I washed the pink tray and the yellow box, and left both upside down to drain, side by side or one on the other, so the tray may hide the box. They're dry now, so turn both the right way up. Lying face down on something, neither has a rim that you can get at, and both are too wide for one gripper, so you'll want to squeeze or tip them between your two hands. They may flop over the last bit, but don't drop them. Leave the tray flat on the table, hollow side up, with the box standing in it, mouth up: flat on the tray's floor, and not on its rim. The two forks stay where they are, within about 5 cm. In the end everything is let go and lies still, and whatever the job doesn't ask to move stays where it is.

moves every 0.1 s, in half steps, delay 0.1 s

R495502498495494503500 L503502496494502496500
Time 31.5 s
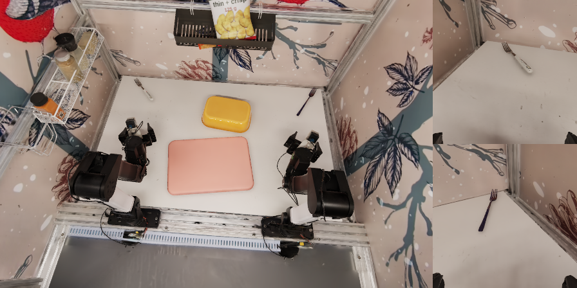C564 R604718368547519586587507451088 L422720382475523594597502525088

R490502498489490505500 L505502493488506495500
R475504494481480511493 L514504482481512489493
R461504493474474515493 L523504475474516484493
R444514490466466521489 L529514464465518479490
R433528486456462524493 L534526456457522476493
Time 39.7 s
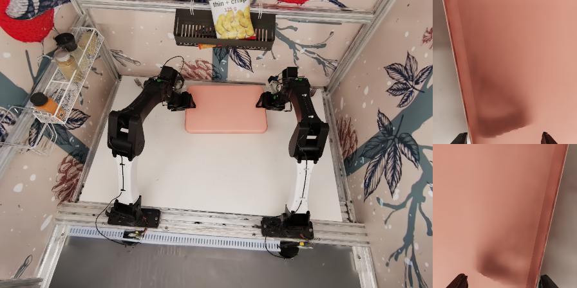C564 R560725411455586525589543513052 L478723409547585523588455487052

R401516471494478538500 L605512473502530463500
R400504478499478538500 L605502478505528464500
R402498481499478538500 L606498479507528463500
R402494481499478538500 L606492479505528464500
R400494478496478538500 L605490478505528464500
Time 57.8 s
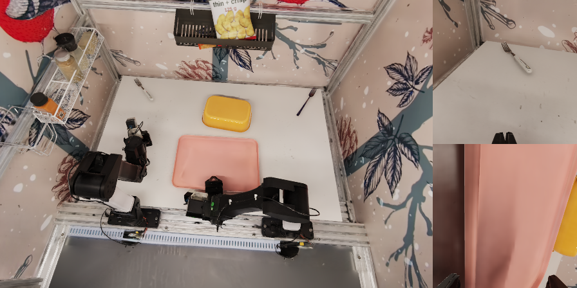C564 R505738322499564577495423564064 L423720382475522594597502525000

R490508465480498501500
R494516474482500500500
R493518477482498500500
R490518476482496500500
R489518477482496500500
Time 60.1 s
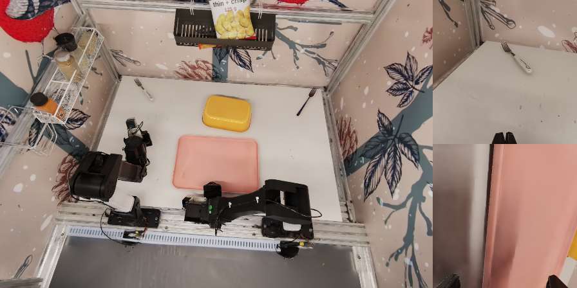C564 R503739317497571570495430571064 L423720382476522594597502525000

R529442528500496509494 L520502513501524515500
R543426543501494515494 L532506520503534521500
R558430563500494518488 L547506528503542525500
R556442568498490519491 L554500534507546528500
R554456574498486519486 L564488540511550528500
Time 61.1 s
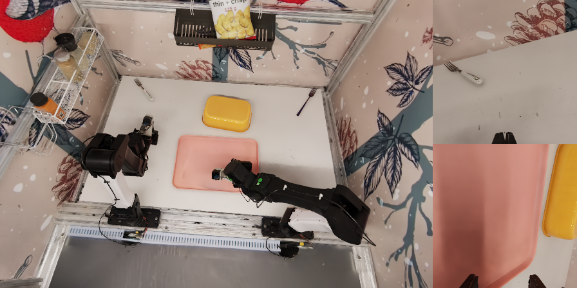C564 R530726340487571570503430571035 L437725392514520597595526481000

R518472573504470527490 L568500538510550529500
R517472576507470528493 L567512536505550529500
R516472583508468530490 L569520537502550530500
R515474589508468530493 L571524536502552532500
R517480599508466530489 L578530537502556535500
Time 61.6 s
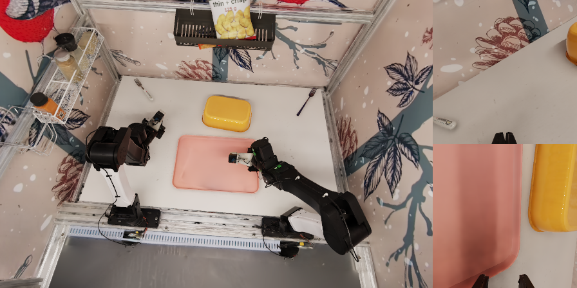C564 R543727356477571567507433574020 L449723400539517591580542458000

R517468612514466533492 L585538536500560536500
R512460619519466535492 L586542534498562537500
R511462617521468534500 L590544529497562535500
R505468611520468532494 L591548522495562536500
R509472609519470531500 L589552519494560534500
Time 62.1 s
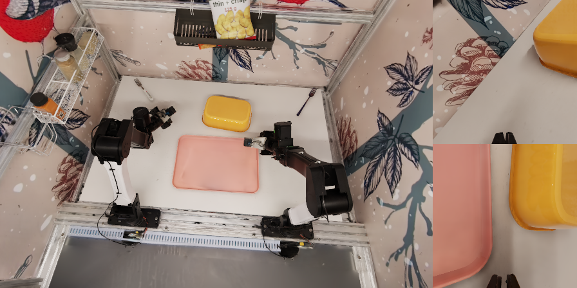C564 R554732376463569562510436576002 L461725411562523575553559439000

R509478605519472531500 L583556515493558535500
R509484600517474530500 L580560512493558535500
R505492591516476528500 L577564507492556533500
R501496584513476527500 L572566501491554531500
R496498569514480524500 L563566492489550528500
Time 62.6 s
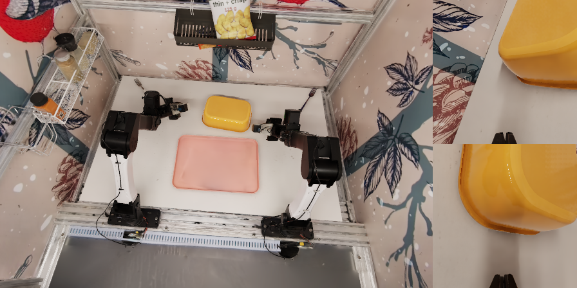C564 R559737396448561560512436575000 L475730420577535554518569430000

R495498558513482522500 L553564485489544523500
R491496540512484521500 L543560479489538519500
R490494534511486519500 L537556475487532515500
R489488523510488515500 L530548474487526511500
R489484519509490513500 L523538475490522507500
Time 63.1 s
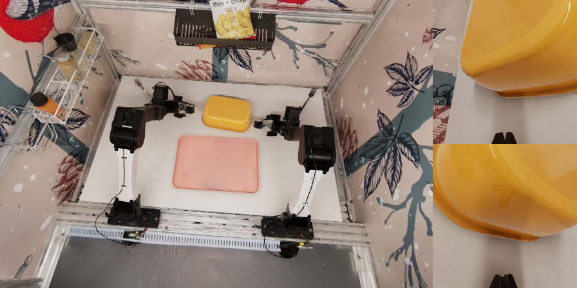C564 R559743404440555558513435575000 L482738422580546538493570429000

R494478514510492511500 L519526475490516503500
R495474512510492511500 L516518479491512500500
R495474512507494510500 L517512480490510498500
R496476511507494510500 L517510485492510497500
R496476511507494510500 L517510485492508497500
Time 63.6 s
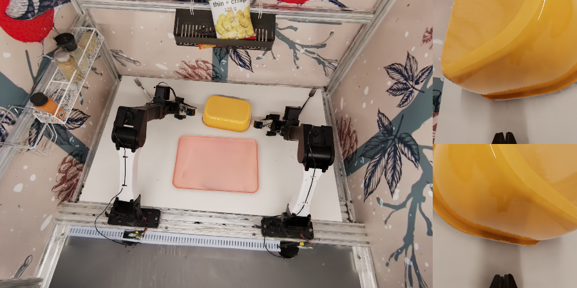C564 R559743405438553558513435575000 L482741420580549533488569428000

R497480508506496508500 L514508487493506499500
R499488503503498505500 L508508489495504498500
R498496501 L505504496
hold
hold
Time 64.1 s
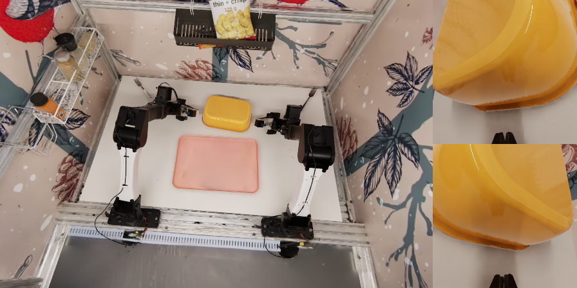C564 R558741406435549558513433573000 L484742418582549529486566426000

L499498503
L499496503
hold
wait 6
R485498501 L513488503500502500500
R469496500500504500500 L528476502500504500500
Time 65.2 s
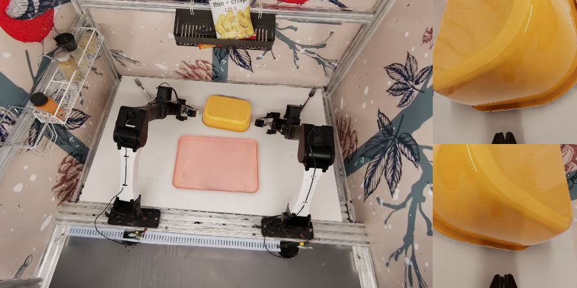C564 R558741406435549558514433573000 L485742418582549529486566426000

R462498503 L539480499
R453500503 L544494490
R447496497501498502500 L549502474495506498500
R451494491502494504500 L547500473496508497500
R454494487502490504500 L542498473496510497500
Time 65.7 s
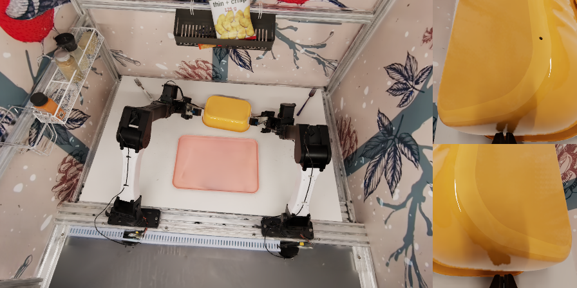C564 R551739408435548558515433572000 L492738418584548526484567428000

R457496485502490504500 L538498473496510497500
R448494481503486505500 L546496466497512495500
R441492480503482505500 L553494463497516495500
R435490476504480507500 L559494458496518493500
R430488474502478508500 L562492454496518493500
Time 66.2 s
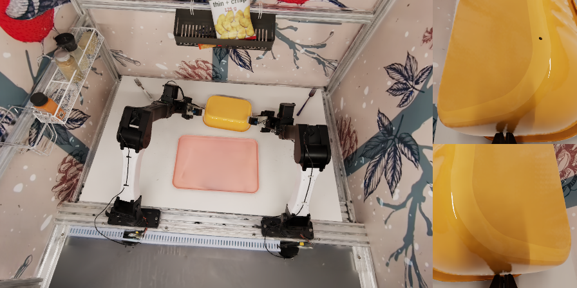C564 R552739408436548559516432572000 L492738418584548526484567427000

R425486474503476510500 L566492452496520493500
R420486473503476510500 L571490450496522493500
R414484471503474510500 L576490445497524490500
R412482470503472512500 L579488443497524490500
R412482470503472512500 L579488443497524490500
R412484470503472512500 L579488443497524490500
R411484468503472512500 L579488443497524490500
R411482468503472512500 L578488442497526490500
R411484468503470512500 L578488442497526490500
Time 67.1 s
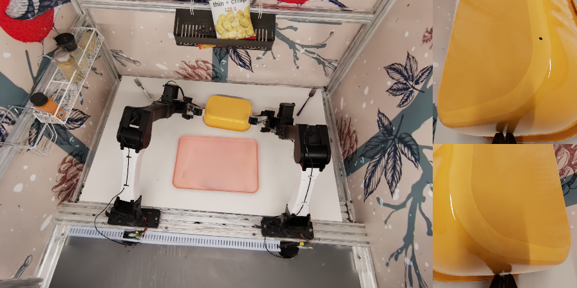C564 R552739409437549560516432572000 L493738418584548526485567427000

R411484468503470512500 L578488442497526490500
R411482468503470512500 L578488442497526490500
R410484466503470512500 L578488442497526490500
R411456468505470511500 L579470443499526489500
R409428469508470512500 L580448445501526488500
R409398464508470512500 L577418440501526488500
R409368460508468512500 L577388435501526488500
R409342447501468515500 L571356418491524491500
R409328433493468517500 L565332406485522492500
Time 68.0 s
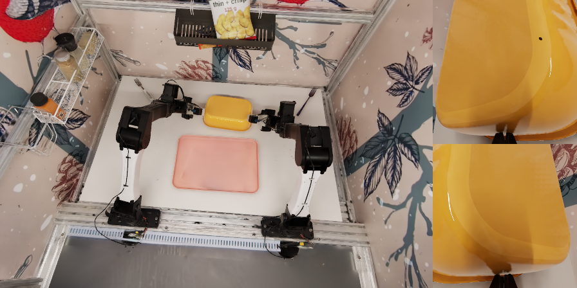C564 R552734407437550559516434574000 L492736416584549525484564425000

R408344407472466520500 L557332385469520495500
R406368381454466525500 L549344369456518497500
R405402357440464527500 L541376351445516498500
R402426336432464529500 L533402337440514500500
R403440325429464533500 L525426329437512500500
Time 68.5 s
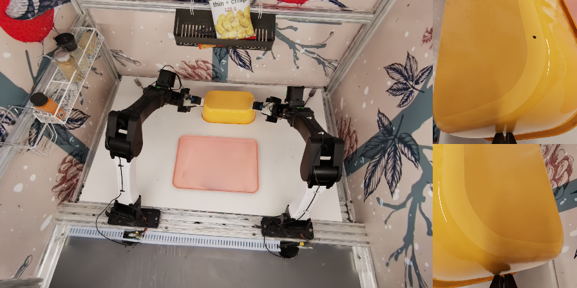C564 R551711400436558551518447583000 L491713404581556515484547413000

R404442322433466535500 L520438328437510500500
R406442326428476540500 L517454325429502497500
R411440332424486544500 L515468326419494498500
R414438337419496544500 L513476331410486498500
R418438342415504544500 L512476338407480497500
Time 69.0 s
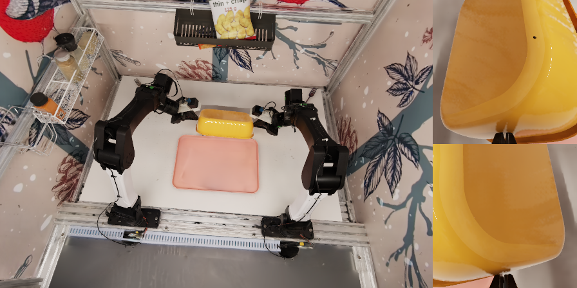C564 R547710376432570522521490597000 L487706380577564498490509401000

R419442344410508544500 L510472344405476497500
R422446346407512541500 L511468350405472497500
R428452353405516538500 L514464360405472497500
R431454360404520536500 L514466366404470496500
R435454372402522532500 L515468377404470496500
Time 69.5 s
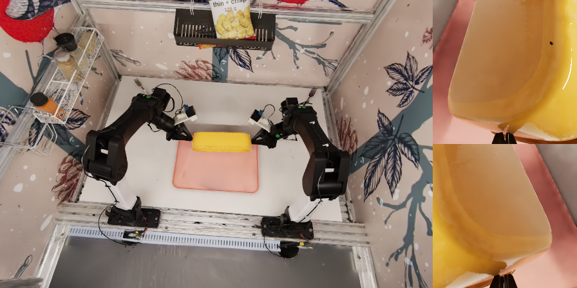C564 R542710355428570497535539585000 L482708357572566480514457411000

R437454384403524530500 L517470385404468496500
R440456400404526527500 L520472401404468496500
R443464410402528523500 L521472412405468497500
R445470429401528522500 L524474430408468498500
R448476443402528519500 L527476442408470498500
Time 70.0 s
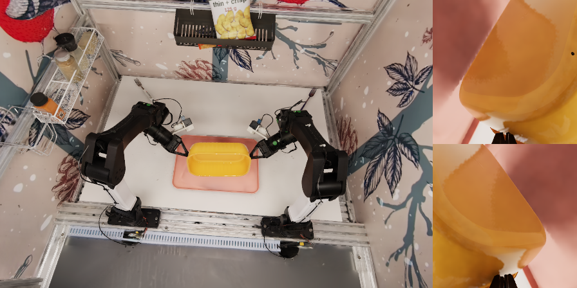C564 R539712340426563475548575546000 L480710342571560463539423450000

R450484458404534514500 L530492461408466503500
R451486468407540510500 L531502472408460507500
R450474475431534514500 L532494480431468500500
R451464482454526520500 L532478484455476491500
R451454486474518524500 L532468489474484484500
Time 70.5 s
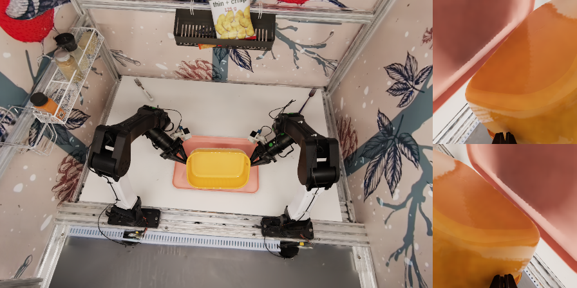C564 R539718335426555462560580499000 L479715337570552451557418494000

R452450488482514527500 L530464490481488480500
R452450488485512529500 L530464490485490478500
R452450488488510530500 L530464490487490478500
R452452488488510530500 L530464490487490478500
R452450488488510530500 L530464490489492477500
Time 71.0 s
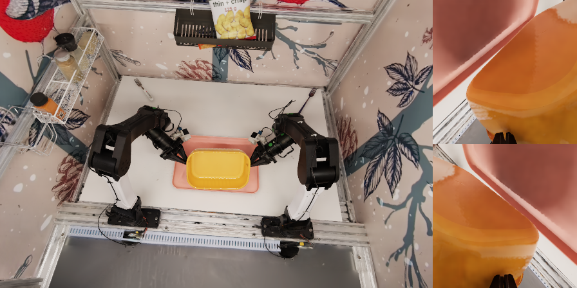C564 R539718335426555461561579494000 L479716337570552451559419499000

R453476503488508530500 L534490506489492477500
R452500521491508531500 L536514523489492477500
R456514524490508529500 L533530526489492478500
R459514525497508526500 L529530528496494478500
R460496528504508527500 L530510530502494477500
